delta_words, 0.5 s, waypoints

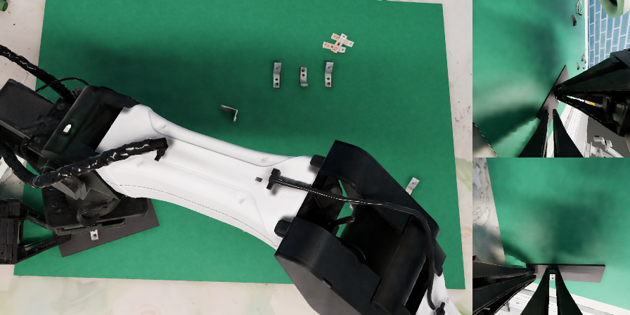R -103 830 212, -12 99 -4, 97 13 21, 7. L -142 835 191, 85 52 11, 53 -83 -17, 6. Camera 854, 7 94 32, 100 -7 0

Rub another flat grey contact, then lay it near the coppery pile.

R right 51 down 1 away 22 tipright 3 close 7 L left 9 down 22 near 12 tipnear 4 ccw 2 tipleft 5 open 1
